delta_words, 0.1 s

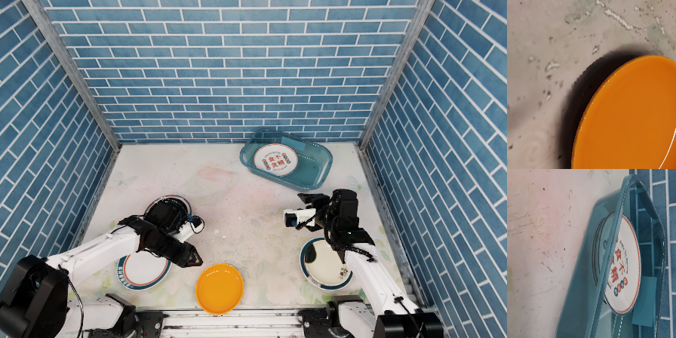R 152 717 447, -48 48 73, 0 -84 54, 48. L -183 815 297, 59 80 -9, 69 -56 -47, 32. Camera 893, 0 77 63, 100 0 0

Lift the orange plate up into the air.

R left 2 up 7 near 16 tipaway 12 ccw 6 tipright 11 open 1 L left 1 down 19 near 8 tipnear 3 cw 8 tipright 3 open 1
